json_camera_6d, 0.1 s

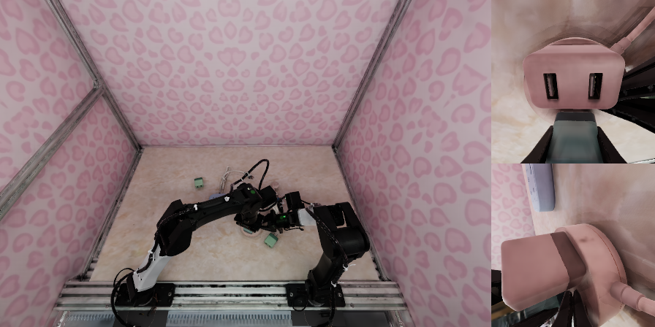R 55 263 889, -89 28 37, 46 59 66, 0. L 13 263 863, -1 64 77, 90 33 -27, 39. Camera 891, -1 -64 -77
{"right": {"position": [0.055, 0.263, 0.889], "rotation": [0.030, -0.759, 0.650, 0.463, 0.588, 0.664], "gripper": 0.000}, "left": {"position": [0.013, 0.263, 0.863], "rotation": [0.430, -0.693, 0.578, 0.903, 0.334, -0.270], "gripper": 0.039}}

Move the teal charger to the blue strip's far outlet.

{"right": {"position": [0.065, 0.289, 0.900], "rotation": [0.058, -0.714, 0.697, 0.531, 0.614, 0.584], "gripper": 0.000}, "left": {"position": [0.019, 0.246, 0.844], "rotation": [0.430, -0.695, 0.576, 0.903, 0.329, -0.276], "gripper": 0.000}}
